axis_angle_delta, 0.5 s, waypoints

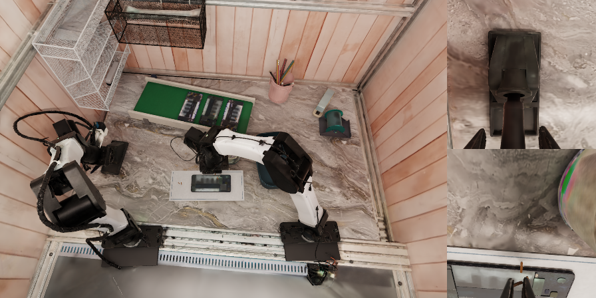R 228 22 38, 1 1 -100, 5 -100 -1, 9. L 277 428 74, 32 -5 -95, -14 -99 1, 48. Camera -151 0 942, 46 -2 -89, -3 -100 0

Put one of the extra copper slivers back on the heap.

right position: -0.4 7.7 0.0; rotation: -0.81 0.57 -0.09 2.5; gripper: 0.6
left position: 0.0 0.0 0.0; rotation: 0.46 -0.89 0.02 0.1
